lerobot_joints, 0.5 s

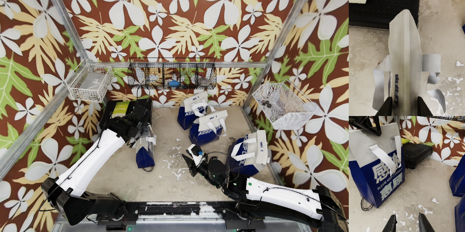R joints 64 53 28 12 23 4, 199 -29 228, 72 65 -23, 67 -74 2, 27. L joints -30 79 84 -66 -22 -34, 314 202 261, 57 11 -82, 17 -99 -1, 30. Camera -97 26 839, 66 0 -75, -1 -100 -1
{"right_j1.pos": 63.7, "right_j2.pos": 53.2, "right_j3.pos": 28.0, "right_j4.pos": 11.6, "right_j5.pos": 22.9, "right_j6.pos": 3.7, "right_grip.pos": 29, "left_j1.pos": -29.9, "left_j2.pos": 79.4, "left_j3.pos": 84.4, "left_j4.pos": -66.0, "left_j5.pos": -21.7, "left_j6.pos": -33.9, "left_grip.pos": 32}

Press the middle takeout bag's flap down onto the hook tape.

{"right_j1.pos": 63.7, "right_j2.pos": 53.2, "right_j3.pos": 28.0, "right_j4.pos": 11.6, "right_j5.pos": 22.9, "right_j6.pos": 3.7, "right_grip.pos": 29, "left_j1.pos": -29.9, "left_j2.pos": 79.4, "left_j3.pos": 84.4, "left_j4.pos": -66.1, "left_j5.pos": -21.3, "left_j6.pos": -33.9, "left_grip.pos": 55}
